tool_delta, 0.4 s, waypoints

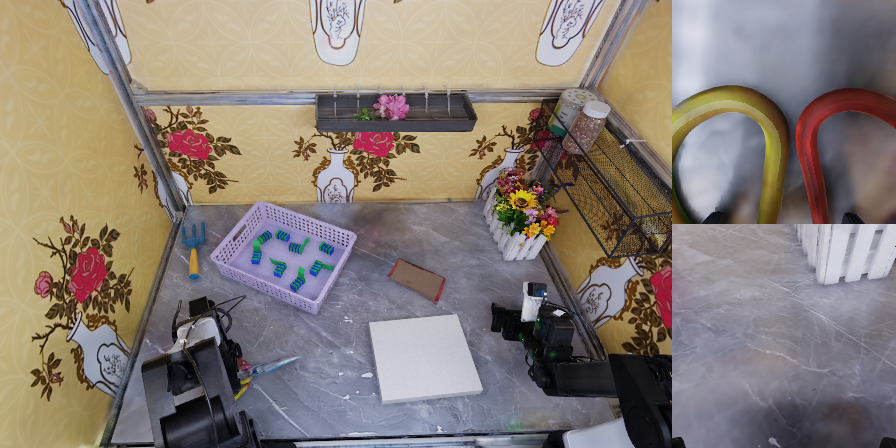R 439 841 472, 5 47 88, 100 4 -8, 92. L -254 897 322, 1 100 -1, -29 1 96, 57. Camera 910, 0 74 67, 100 0 0

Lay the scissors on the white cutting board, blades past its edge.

R500500500 L501504503499500501482
